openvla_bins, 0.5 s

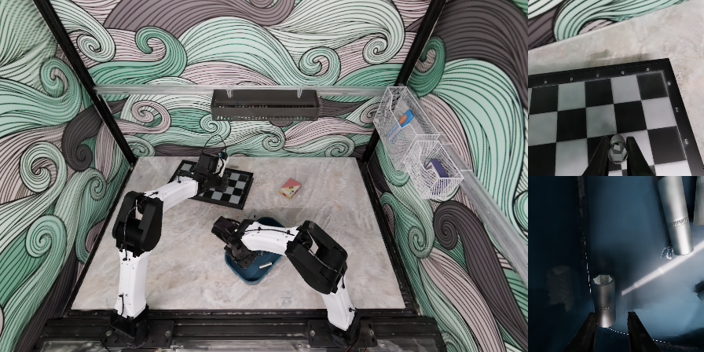R -85 295 907, -11 52 85, 75 60 -27, 30. L -169 16 1058, 24 -2 97, 93 29 -23, 16. Camera 909, 1 -65 -76

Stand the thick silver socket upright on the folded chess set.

127 135 136 126 128 128 86 128 131 131 128 128 128 0
